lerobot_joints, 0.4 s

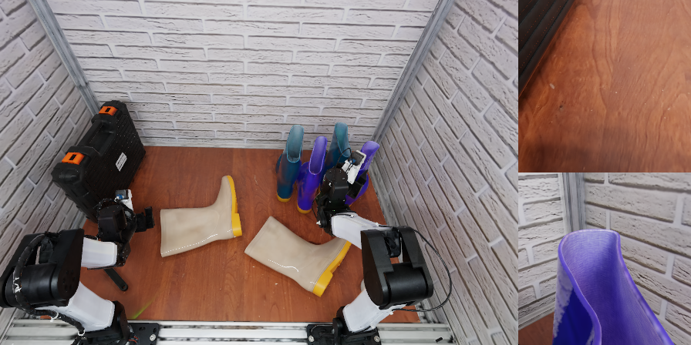R joints 8 93 45 45 51 2, 438 -379 234, 73 -69 -4, -69 -73 2, 51. L joints 9 91 20 42 -1 0, 371 360 59, 86 14 -49, 16 -99 0, 94. Camera -111 -42 868, 64 -3 -77, 0 -100 4
{"right_j1.pos": 7.8, "right_j2.pos": 92.8, "right_j3.pos": 44.8, "right_j4.pos": 44.9, "right_j5.pos": 50.7, "right_j6.pos": 1.7, "right_grip.pos": 55, "left_j1.pos": 8.6, "left_j2.pos": 91.3, "left_j3.pos": 20.5, "left_j4.pos": 41.9, "left_j5.pos": -0.9, "left_j6.pos": -0.1, "left_grip.pos": 100}

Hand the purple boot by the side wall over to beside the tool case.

{"right_j1.pos": 7.3, "right_j2.pos": 80.9, "right_j3.pos": 49.9, "right_j4.pos": 23.8, "right_j5.pos": 47.9, "right_j6.pos": 2.2, "right_grip.pos": 11, "left_j1.pos": 8.6, "left_j2.pos": 91.3, "left_j3.pos": 20.5, "left_j4.pos": 41.9, "left_j5.pos": -0.9, "left_j6.pos": -0.1, "left_grip.pos": 100}
